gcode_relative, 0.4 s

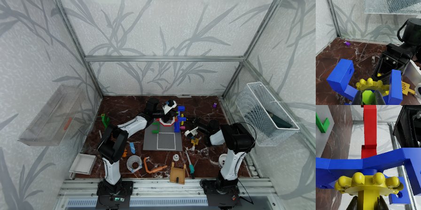R 384 -136 139, 54 84 2, -1 -2 100, 24. L 386 -63 213, 21 -94 -25, -98 -22 -1, 13. Camera -111 61 894, 64 -1 -77, -1 -100 0

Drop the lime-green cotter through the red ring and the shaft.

T1 G91 G1 X0.0 Y0.0 Z0.0 A0.0 B0.0 C0.0 S0.0
T2 G91 G1 X-1.9 Y1.8 Z-3.2 A-1.1 B-2.3 C1.5 S0.0
